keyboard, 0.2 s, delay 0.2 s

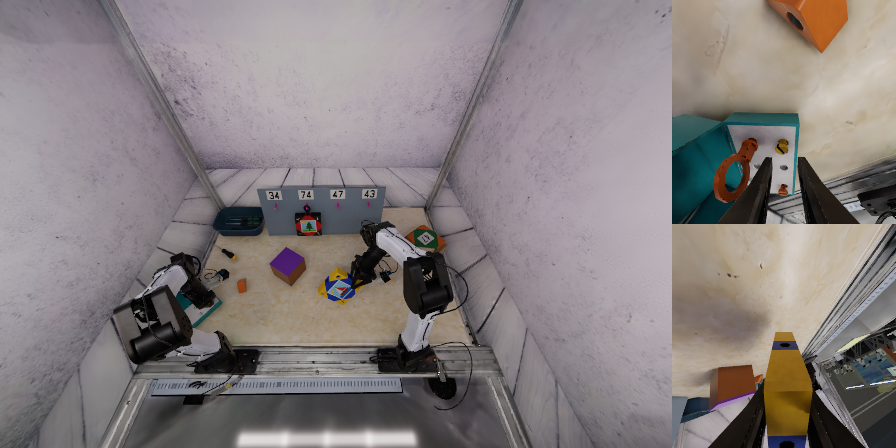R 61 761 376, -50 79 -35, 12 -34 -93, 30. L -498 834 335, -5 100 3, 80 6 -60, 24. Camera 893, 0 75 66, 100 0 0

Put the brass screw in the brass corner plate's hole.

R> x30 L> d1 f6 s2 x1
